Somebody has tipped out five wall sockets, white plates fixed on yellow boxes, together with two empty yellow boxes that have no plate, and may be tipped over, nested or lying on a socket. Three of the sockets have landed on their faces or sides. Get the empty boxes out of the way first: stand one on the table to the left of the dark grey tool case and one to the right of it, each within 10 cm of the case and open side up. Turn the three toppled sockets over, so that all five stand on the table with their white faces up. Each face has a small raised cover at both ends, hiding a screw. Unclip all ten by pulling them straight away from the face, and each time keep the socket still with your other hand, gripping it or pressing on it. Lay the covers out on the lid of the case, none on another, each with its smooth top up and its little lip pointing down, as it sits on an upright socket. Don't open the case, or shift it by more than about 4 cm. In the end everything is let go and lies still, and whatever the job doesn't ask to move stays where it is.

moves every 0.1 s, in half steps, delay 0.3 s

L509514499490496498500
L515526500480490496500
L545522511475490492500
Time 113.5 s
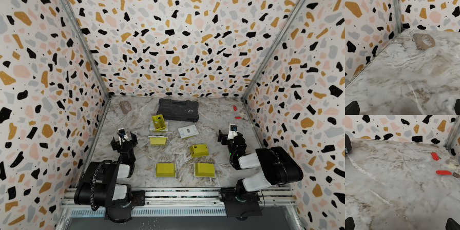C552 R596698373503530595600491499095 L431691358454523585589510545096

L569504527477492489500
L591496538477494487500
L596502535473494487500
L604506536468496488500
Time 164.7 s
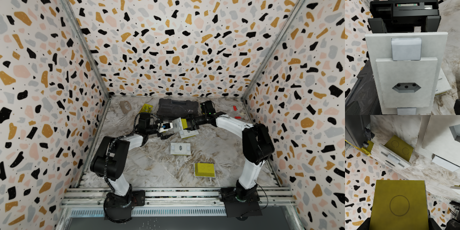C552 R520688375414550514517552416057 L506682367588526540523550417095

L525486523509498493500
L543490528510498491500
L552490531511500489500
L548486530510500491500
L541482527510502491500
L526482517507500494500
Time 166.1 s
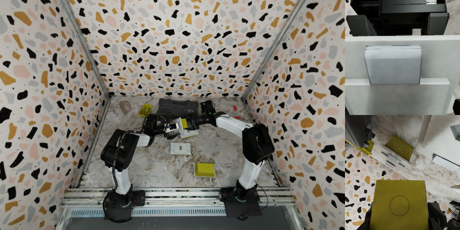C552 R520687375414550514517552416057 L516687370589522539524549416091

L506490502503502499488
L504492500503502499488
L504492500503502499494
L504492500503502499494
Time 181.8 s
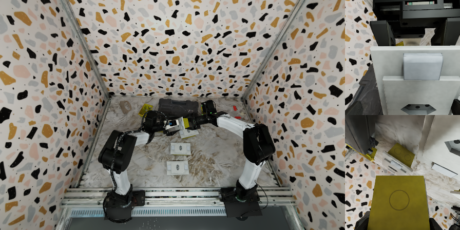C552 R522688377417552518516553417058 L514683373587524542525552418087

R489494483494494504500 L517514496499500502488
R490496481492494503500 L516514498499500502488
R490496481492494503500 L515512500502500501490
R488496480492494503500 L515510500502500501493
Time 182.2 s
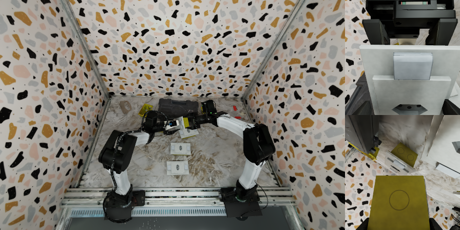C552 R522687377416551519515555418058 L515684372588525541524551417069

R488496480494494504500 L515510500502500501494
R488496480494494504500 L515510500502500501494
R488496480494494504500 L515510500502500501504
R488496480494494504500 L513510499
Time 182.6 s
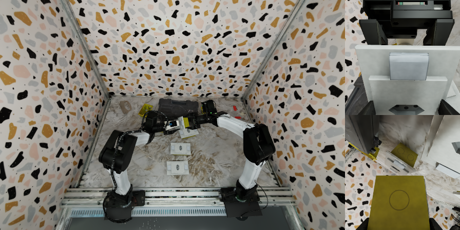C552 R522687377416551519515555418058 L515684372588525540524550417063

R488496480494494504500 L513510499
R488496480494494504500 L515510500
R488496480494494504500 L515510500
R488496480494494504500 L515510500
R488496480494494504500 L513510499
R488496480494494504500 L513510499
R488496480494494504500 L515510500502500501533
R488496480494494504500 L514510501502498501533
R487492484496494505500 L514512497499500502520
R484482492500494506500 L516516491
R484482492500494506500 L504516474493508502500
R484482492500494506500 L492518456489512502500
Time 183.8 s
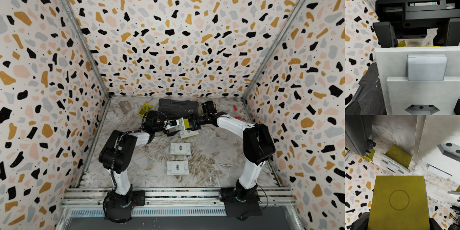C552 R523689376417553517516552416058 L515683373587524543526552418094

R485482494500494506500 L475514447489514502500
R486482497502496507500 L462510442490512503500
R497484507 L461506461495506502500
R508490518504506501500 L465504480500500504500
R514496525507508498500 L474508490
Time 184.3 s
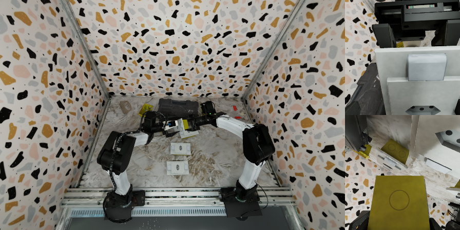C552 R520689373415551513518551416058 L513683371588524540524551417094

R515502521506508496500 L481512488
R513504516504506495500 L489516483
R514506514504506495500 L491518484494500504500
R512506513502506494500 L491518484494500504500
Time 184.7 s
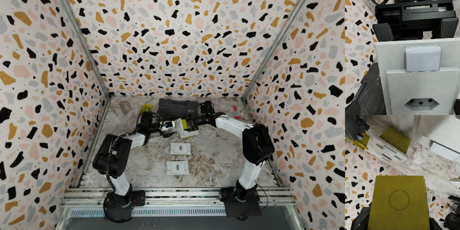C552 R518686372413548510518551416058 L509680369588523541524552418094

R508506507502504494500 L491518484494500504500
R504504501 L492514486
L494510493
L497506497
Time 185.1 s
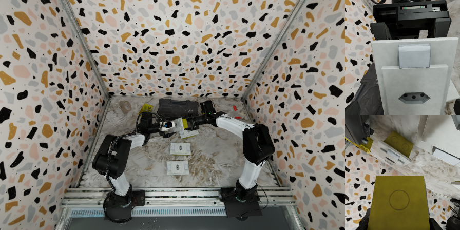C552 R519686374414549513517552416058 L509681368588524541524552418094

L498502499
R500500496
R500500496
R500500496
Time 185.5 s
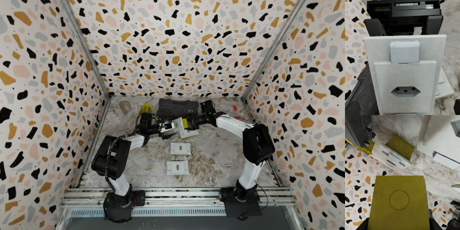C552 R520687375415550514516552416058 L508682367588525540523551417094

hold
hold
hold
hold
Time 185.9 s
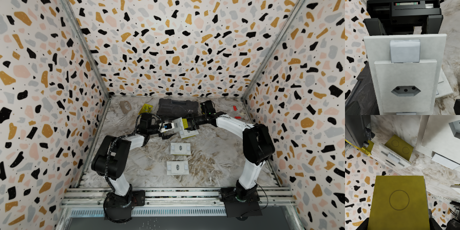C552 R520687374415550514517552416058 L508683367588526540523551417094

hold
L511498517504496500500
L523496535511490500500
L540500541511490498500
L551508546510492497500
L552510538505496498500
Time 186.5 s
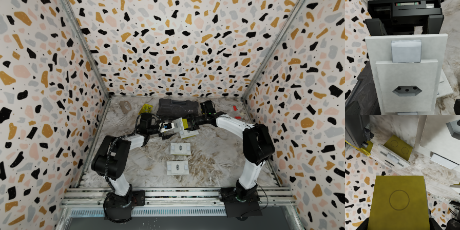C552 R520687374415551514517552416058 L508682367588526541524551418094

L546508531
L530502516501500498500
L518504503497502497500
L512504503
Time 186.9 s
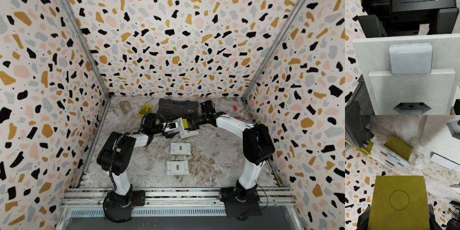C552 R520687374415551514517552416058 L514685371587525543525554419094

L511504504
L511504504496502499494
L511504504496502499494
L511504504496502499488
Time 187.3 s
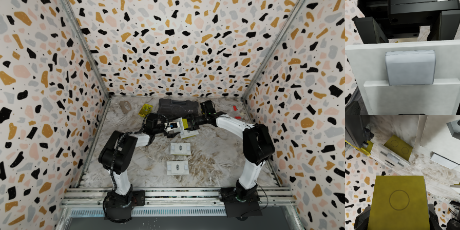C552 R520687374415551514517552416058 L515685371587525543525553419094

L511504504496502499488
L511502504499502497488
L509500506501500498488
L505500504501500498488
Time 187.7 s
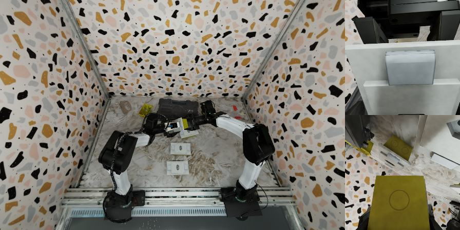C552 R520687374415550514517552416058 L515685371587525542524553419082

L503498503501498498494
L503498503500498500494
L501498503500498500494
L501498503500498500504
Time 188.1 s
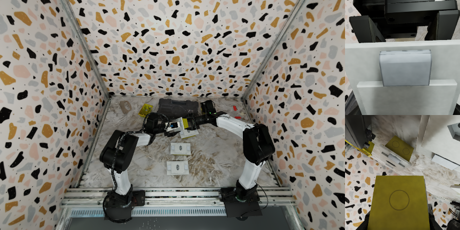C552 R520687375415551514517552416058 L516686371588525541524552418077

L501498503
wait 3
R498500499499500502522 L502498501500500500490
R498500499499500502522
R498502499500500500515
R500506500 L494500500
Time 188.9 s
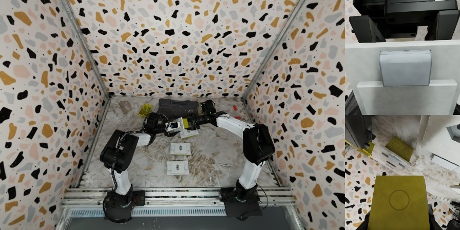C552 R520687375415551514517552416061 L516686371587525542524552418077

R521494485496498499500 L479504483495504502490
R541480471492494499500 L466506465488508504490
R557470471498490499500 L465490463486508509490
R564472478508490497500 L466470467487504512490
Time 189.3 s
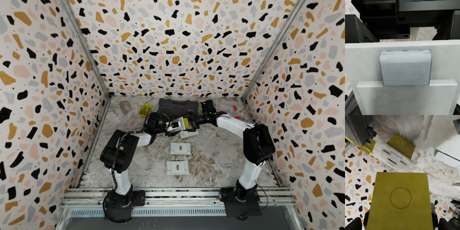C552 R520686375414549514516553416079 L517685371587525542525551418077

R540496486533484492500 L463476468486500525490
R510516487555476485500 L456496470481498538490
R485542466576462481460 L442518467477496549490
R469554458593454476460 L432534459472494556490
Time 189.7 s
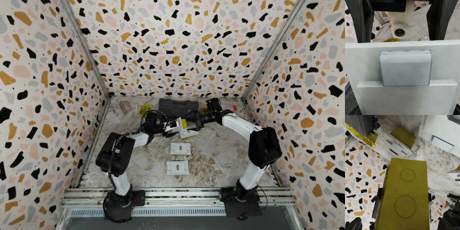C552 R526679373413547514518556419079 L514684369586531540523546414077

R460558448600448475460 L424544449465494562490
R460550450604446476460 L419542443463496567490
R461548452603448478469 L411544437458496574490
R463548451603450478493 L403548430454496579490
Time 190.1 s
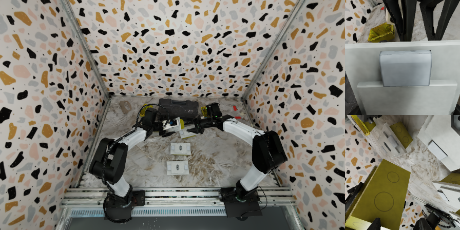C552 R524684365413549512535576445036 L508684367577551538516542411077

R468546455589456481500 L394552420449494587490
R472542461578462483500 L384556414441494595490
R482538476555474487500 L389554416441496597490
R490538481535482488500 L390546418441496595490
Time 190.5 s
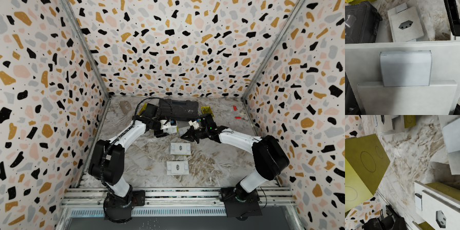C552 R517692352415552508551586495000 L498686364554578532510532406077

R497528497521492489500 L412540435452498578490
R500520504514498492500 L431538451463498561490
R503518510511500494500 L459562469477498536490
R505518509509502495500 L479584481488500519490
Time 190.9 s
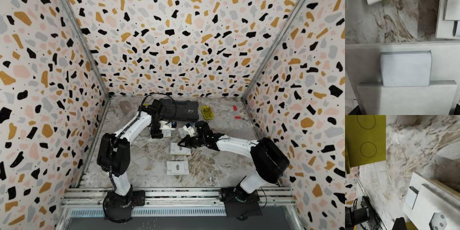C552 R513697345416554506554581522000 L487691360517597516504515401077

R504518506507502494500 L485592479489502511490
R504518506505502493500 L485594473488502508490
R504514506504502495500 L485576468486502508490
R502512505 L483560461484502507490
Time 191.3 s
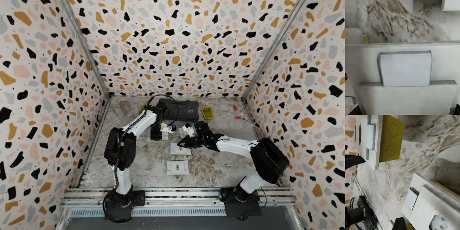C552 R513697345416554507554580526000 L483699359501600509503509400077

R501512503 L486534469486502508490
R502510501 L487520473487502506490
R500510500 L487512473487502506519
R501508498 L488510471487502506519
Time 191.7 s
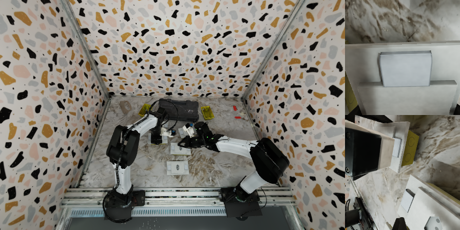C552 R514698346417555509556578528000 L483709358500600508503508400077

R501506498 L486510471487502506514
L486510469487502506500
L486510469487502506500
L486510469487502506500
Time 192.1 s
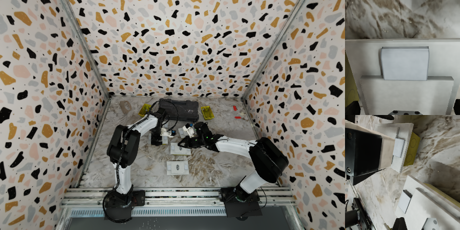C552 R514699346418556509556578528000 L483709359500600508503508400094

L486510469487502506500
L488510471487502506500
L483484461484502507500
L481456454482502508500
L502428462487502495500
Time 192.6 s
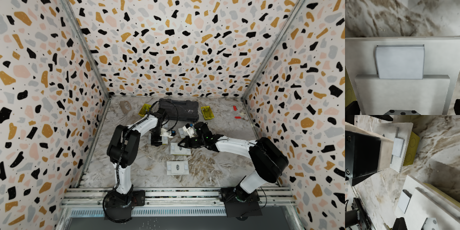C552 R514699346418556509556578527000 L482710358499600506503507400095

L524400482495502481500
L567408498507504454500
L599426505516506431500
L625448487516508410500
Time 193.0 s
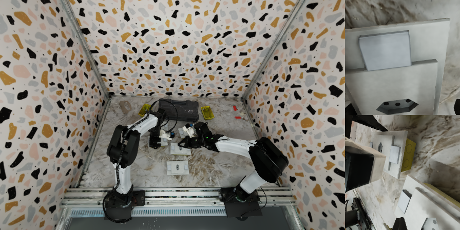C552 R514699346418556509556578527000 L481707352496600498503498400095

L644460473516512394500
L633464466513512400462
L621458470513512406462
L587464487513508434479
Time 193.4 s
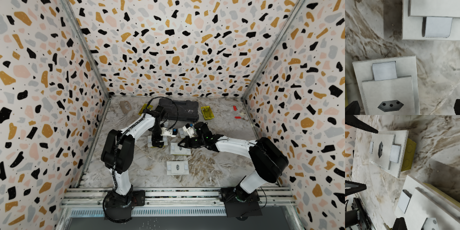C552 R514699346418556509556578527000 L491699349524597499502499400095

L558474495510504457500
L538472506513502473500
L528470511512502479500
L523466513512502481500
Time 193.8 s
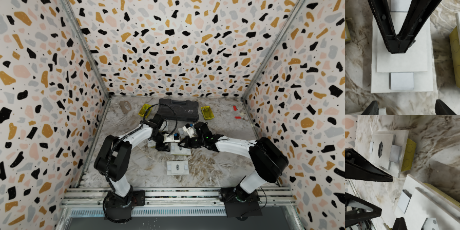C552 R514699346418556509556578527000 L503701341554584497499498400057

L521464512511502483500
L520466510510502485500
L518466509510502487500
L516472508509500488500
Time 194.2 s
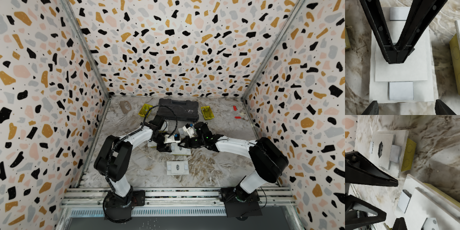C552 R514699346418556509556578527000 L505702341557582498498499400057

L511482504506500491500
L507492503
hold
hold
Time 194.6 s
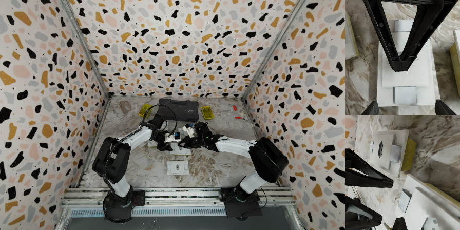C552 R514699346418556509556578527000 L506698342562579501498503400057

L498504499
L498504499
L498504499
hold
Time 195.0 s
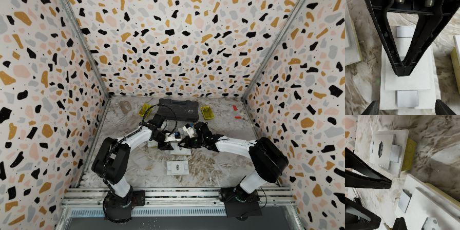C552 R514699346418556509556578527000 L507697342563578502498504400057

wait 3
R497518503 L502518505
R495534507502498501500 L507536509501498503500
R497544503 L508546507
R497540501502498501500 L507552505
R496514505505500504500 L500548504
R498508506 L498542506499498504500
R501514503 L495534502498498506500
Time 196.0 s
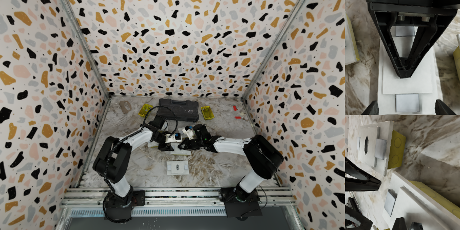C552 R514705345419558507557578525000 L508701342563577502498504400057

R502520501 L493528497495498507500
R531550480490504481500 L493522497497498507500
R560582457475506465500 L494518498497498507500
R588612436463510447500 L494518500498498506500
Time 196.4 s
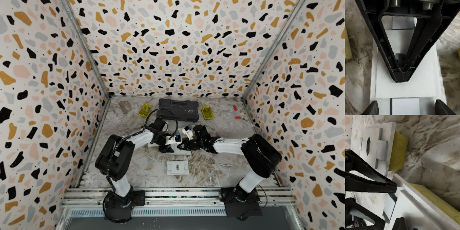C552 R513706345417555508555579527000 L508705342563577501498503400057

R613642413452512432500 L494518500498498506500
R639670393441514419500 L494518500498498506500
R661700374430516404500 L492518499497498507500
R657694379431516407500 L492518499497498507463
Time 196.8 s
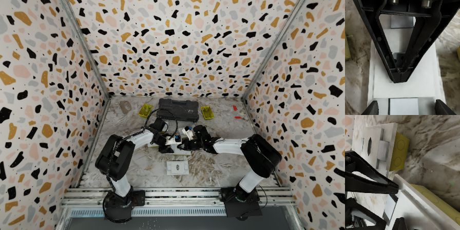C552 R513706345417555508555579528000 L508705341563578501498503400057

R655692378431516408500 L492516499498498506463
R654688380433514409500 L492516499497498507480
R654686380434514410500 L491516494495500507495
R654684380434514410500 L491516494495500507495
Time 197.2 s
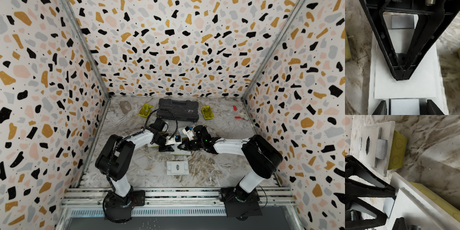C552 R514706345417555509556579527000 L508705342563577502498503400033

R654684380434514410500 L493516497495500507495
R654686380434514410500 L498500499497500501505
R654686380434514410500 L503484503499502497500
R654686380434514410500 L511464511504502491500
R654684380434514410500 L519444518508504486500
R654684380434514410500 L520438521511504483500
R654684380434514410500 L524432522514504482500
R654686380434514410500 L524432522514504482500
R654686380434514410500 L524432522514504482500
R654686380434514410500 L522432521514504482500
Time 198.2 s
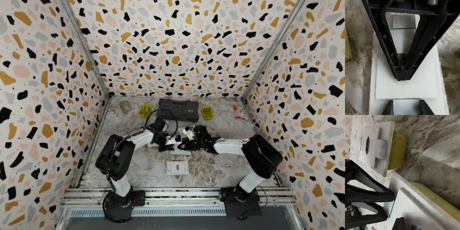C552 R514706345417556509556579527000 L508705342563578501499503400026

R654686380434514410500 L524432522514504482500
R654686380434514410500 L524432522514504482500
R654684380434514410500 L522434521514504482500
R654684380434514410500 L521444519514504482500
R654684380434514410500 L509482506506502491500
R654686380434514410500 L497520492
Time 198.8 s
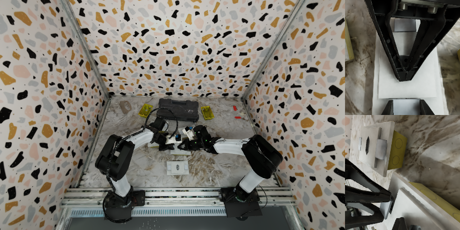C552 R514706345417556509556579527000 L509702343565576502498505400026

R654686380434514410500 L491530490493500506500
R654686380434514410500 L490530492493498508500
R654684380434514410500 L492528493493498508500
R654684380434514410500 L494524493495500507500
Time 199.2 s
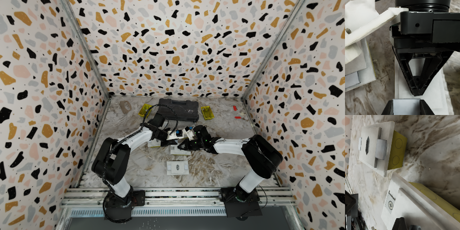C552 R514706345417556509556579527000 L512693346571570506497512401026

R654684380434514410500 L493518497496498505500
R654686380434514410500 L494512500
R654686380434514410500 L496506500
R654686380434514410500 L497504501
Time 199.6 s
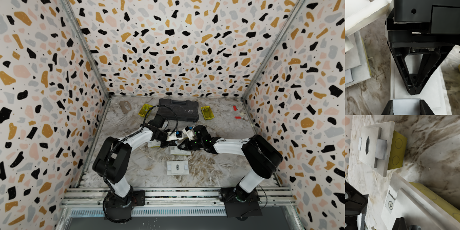C552 R514706345417556509556579527000 L512696345571571504497509401026

R654686380434514410500
R654684380434514410500
R654684380434514410500
R654684380434514410500
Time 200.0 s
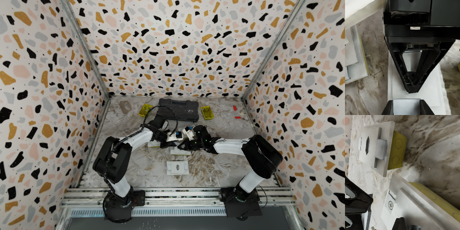C552 R514706345417556509556579527000 L512697344570572504497509400026

R614632412453510434500 L498496527502490501500
R574578443470506456500 L497490552502480501500
R533534476486502480500 L494480598501464498500
R490488509503498503500 L492464636501452496500
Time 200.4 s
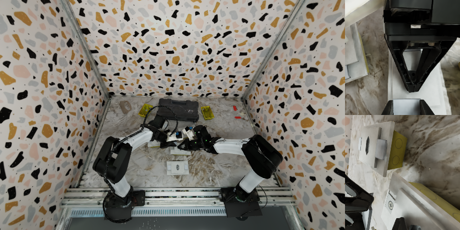C552 R514706345417556509556579527000 L511697344569572505497509400026

R494472504501494503500 L490452668505442493500
R501458496499490502500 L488450678506436491500
R509446495511482500500 L486458679504434491500
R513432494526472499500 L484464678503434493500
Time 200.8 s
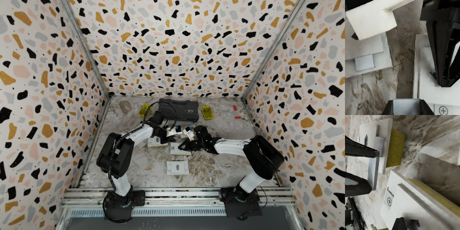C552 R515706344418557508557578526000 L510697357567573514513507401026

R522428498550456498500 L481466680501432492500
R528434500566442496500 L479466679503432493500
R535450499578432494540 L475474673501432492500
R539462498582426493540 L472484665498434495500
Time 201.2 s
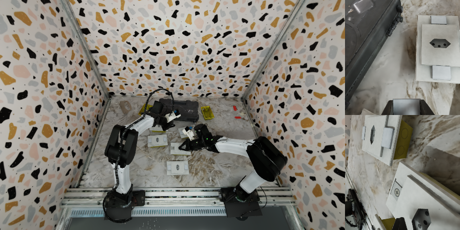C552 R516702342418558503555576533000 L509695382560573533542506410026

R542472497585424492540 L475490651498440495500
R539472498586424493517 L476494637500446496500
R537476498584426494510 L482494607504460495500
R537480499582428493500 L485492587507470494500
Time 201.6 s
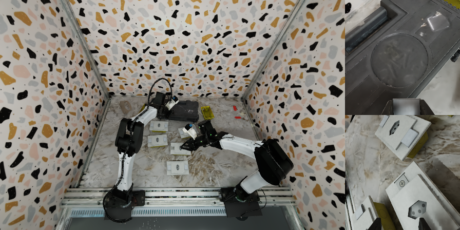C552 R521697343420560498542558570043 L507694408549572549568504426026

R533492498569440495500 L489504560510480495500
R531500497556450494500 L495512545513488494500
R524500499541466495500 L495518528512492496500
R521502502526480493500 L495522519510494497500
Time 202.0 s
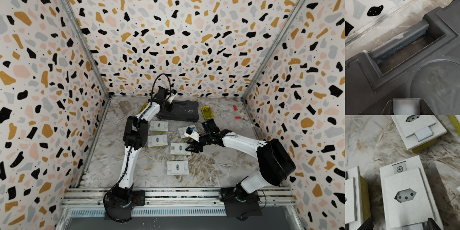C552 R527698343425565494515526595056 L507697424541571557580503440026

R516500498516488493500 L499506514508496497500
R514498497509494495500 L502500507503498497500
R514498497504498495500 L499500504501500498514
R513498499 L499502504500500500514
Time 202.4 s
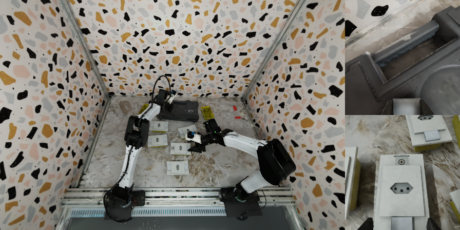C552 R529699343426568495498506600056 L507701427540569560581503442026

R513498499 L499502504500498500510
R513498499 L499500504
R511496498 L498498506
R507496498 L500496506
